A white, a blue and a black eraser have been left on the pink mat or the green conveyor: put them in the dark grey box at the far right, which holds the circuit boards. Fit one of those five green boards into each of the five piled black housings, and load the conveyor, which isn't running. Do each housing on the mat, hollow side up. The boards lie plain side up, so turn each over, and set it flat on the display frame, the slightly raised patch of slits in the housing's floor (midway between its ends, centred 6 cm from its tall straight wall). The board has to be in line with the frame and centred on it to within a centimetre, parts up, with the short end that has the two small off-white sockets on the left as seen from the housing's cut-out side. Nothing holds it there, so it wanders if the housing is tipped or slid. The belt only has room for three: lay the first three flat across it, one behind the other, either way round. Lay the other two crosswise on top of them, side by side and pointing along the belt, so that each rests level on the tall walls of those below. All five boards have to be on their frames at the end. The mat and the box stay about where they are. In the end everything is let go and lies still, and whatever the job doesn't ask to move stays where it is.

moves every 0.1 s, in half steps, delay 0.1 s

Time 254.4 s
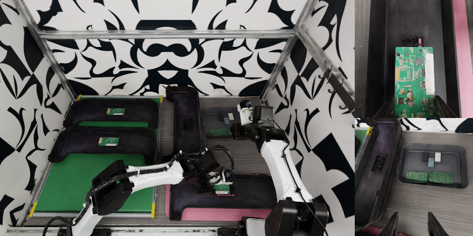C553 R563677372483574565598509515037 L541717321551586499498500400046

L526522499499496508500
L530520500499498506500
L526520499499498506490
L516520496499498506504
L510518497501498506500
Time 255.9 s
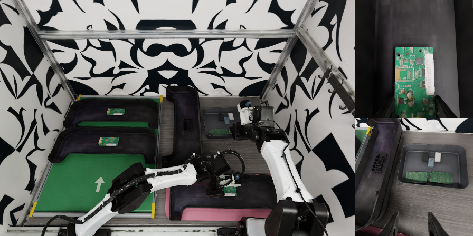C553 R563677372483574565598509515037 L549725321548588497499497400046

hold
hold
L502502500502498500504
hold
L502498502500498500490
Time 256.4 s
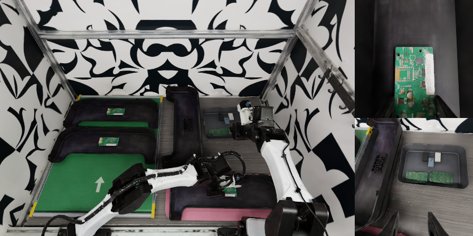C553 R563677372483574565598509515037 L549726321547588498499498400046

hold
L500500500500500500504
L498500500500500500515
L498500498500500500514
L498500498500500500510
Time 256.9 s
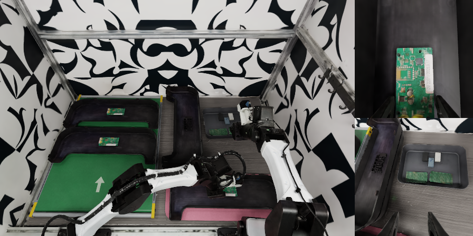C553 R563677372483574565598509515037 L550726322548588499500498400055

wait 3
L498496498
L496492499
L496476499
L496462499
L496438501
L498412502
L502396516501502494500
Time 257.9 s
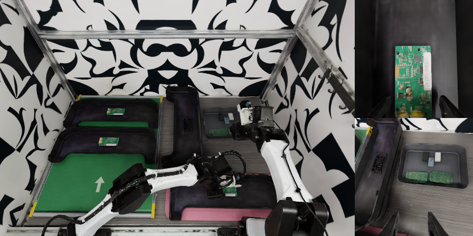C553 R563677372483574565598509515037 L549724321546589498500498400060

L500394528499502490500
L498410545498502486482
L495428551496502486482
L493446553496502486490
L495456539496504488500
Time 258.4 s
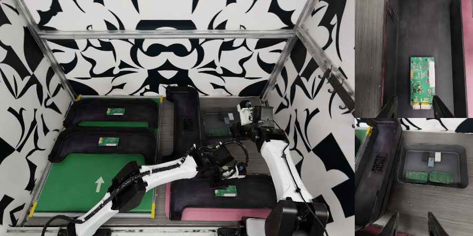C553 R563677372483574565598509515037 L551713327551586499501498400043

L499470526497506490494
L503478520497508490494
L502484518497508492500
L502492516497508494500
L501498522497506494500
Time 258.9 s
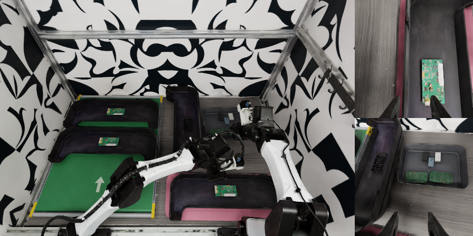C553 R563677372483574565598509515037 L551709332555583498501497400037

L498504518497504496500
L498508516
L500508516
L502506512497506496500
L504504512497504496500
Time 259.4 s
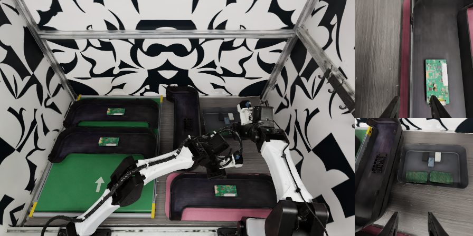C553 R563677372483574565598509515037 L551710334555583497501496400037

L503498510497504496500
L503494510499504496500
L503494510499504496500
L503496508
L501498508
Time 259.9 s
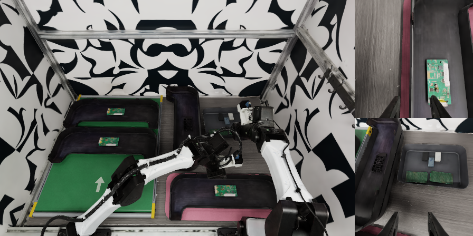C553 R563677372483574565598509515037 L551710335556583497500496400037

hold
hold
hold
hold
hold
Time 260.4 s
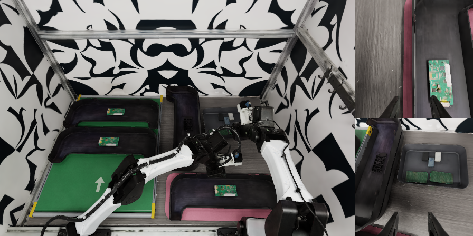C553 R563677372483574565598509515037 L552710336557582496499496400037

L502504498
L504510497
L508520499
L512530500499500504500
L514534500
L512534500
L504530497
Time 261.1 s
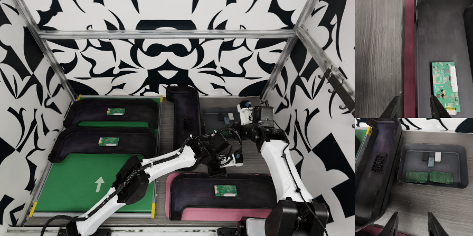C553 R563677372483574565598509515037 L553715337556583495499495400037

L506518499
L506516499
L506520499
L506522499
L504526497
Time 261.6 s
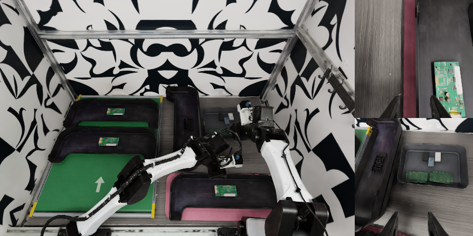C553 R563677372483574565598509515037 L554717337556583495499495400037

L499530496
L499532494
L499528494
L499522496
L499520494
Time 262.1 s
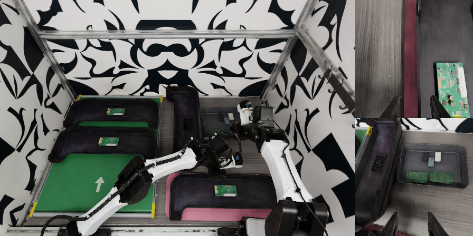C553 R563677372483574565598509515037 L554719338556583495499495400037

L497518494
L497518494
L497518494
L499512496
L501506496
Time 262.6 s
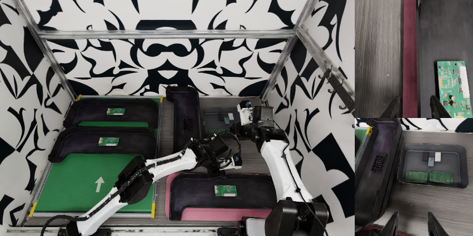C553 R563677372483574565598509515037 L554721337556583495499495400037

L502502498
hold
hold
hold
hold
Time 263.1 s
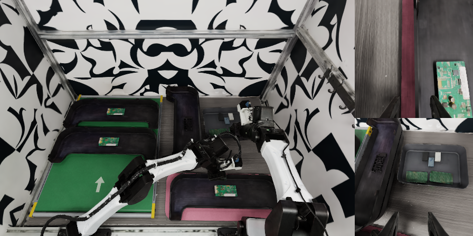C553 R563677372483574565598509515037 L554721337556583495498495400037

L498500502500498502463
L498500502500498502463
L498500502500498502486
L499500504
hold
